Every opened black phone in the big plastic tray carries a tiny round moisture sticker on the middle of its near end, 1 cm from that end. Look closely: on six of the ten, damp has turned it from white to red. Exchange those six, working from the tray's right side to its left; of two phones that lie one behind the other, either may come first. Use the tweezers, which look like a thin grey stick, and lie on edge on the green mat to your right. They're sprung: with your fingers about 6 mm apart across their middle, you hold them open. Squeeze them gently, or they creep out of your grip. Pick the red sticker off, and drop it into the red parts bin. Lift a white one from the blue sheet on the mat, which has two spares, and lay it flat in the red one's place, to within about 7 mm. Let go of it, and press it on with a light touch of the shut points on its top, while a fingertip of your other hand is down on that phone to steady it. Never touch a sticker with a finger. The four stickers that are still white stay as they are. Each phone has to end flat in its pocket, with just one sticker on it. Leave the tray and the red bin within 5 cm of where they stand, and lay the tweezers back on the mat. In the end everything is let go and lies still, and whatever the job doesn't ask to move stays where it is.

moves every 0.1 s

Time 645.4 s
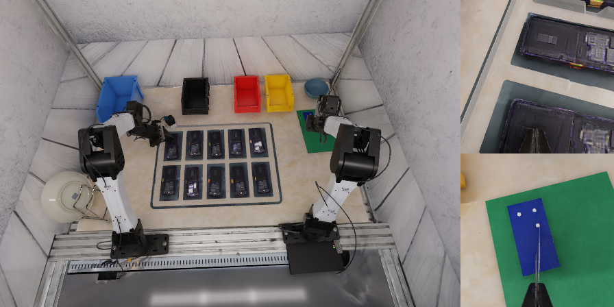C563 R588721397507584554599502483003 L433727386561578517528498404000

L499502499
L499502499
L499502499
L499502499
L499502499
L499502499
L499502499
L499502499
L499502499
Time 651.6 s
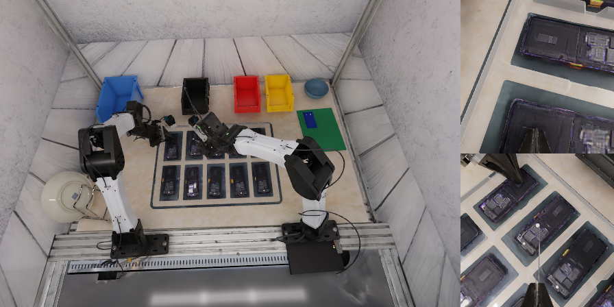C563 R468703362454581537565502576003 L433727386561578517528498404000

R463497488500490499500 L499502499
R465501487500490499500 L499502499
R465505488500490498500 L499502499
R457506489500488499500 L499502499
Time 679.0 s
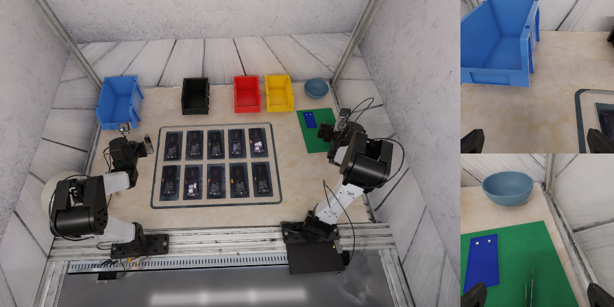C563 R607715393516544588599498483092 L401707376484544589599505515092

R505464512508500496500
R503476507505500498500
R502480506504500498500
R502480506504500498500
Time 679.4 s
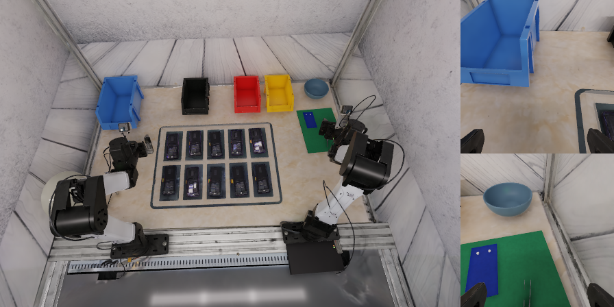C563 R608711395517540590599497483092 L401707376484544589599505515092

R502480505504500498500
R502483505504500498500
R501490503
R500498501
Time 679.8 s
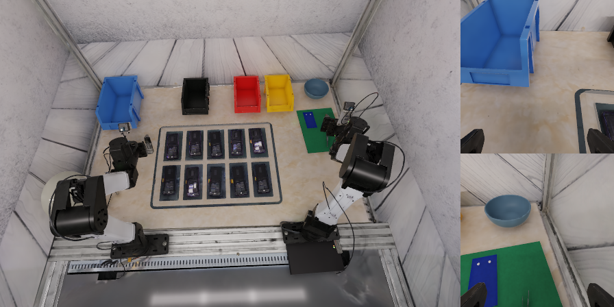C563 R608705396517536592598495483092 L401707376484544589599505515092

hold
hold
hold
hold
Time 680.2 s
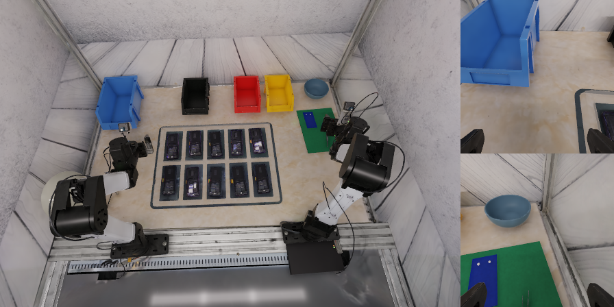C563 R608705396517536592598495483092 L401707376484544589599505515092

hold
hold
hold
hold
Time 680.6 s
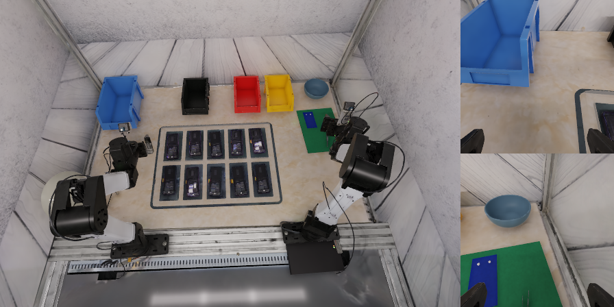C563 R608705396517536592598495483092 L401707376484544589599505515092

hold
hold
hold
hold
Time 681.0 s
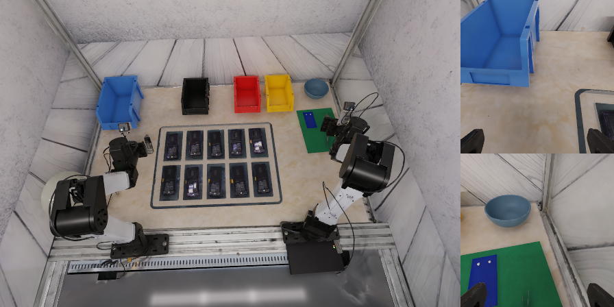C563 R608705396517536592598495483092 L401707376484544589599505515092

done
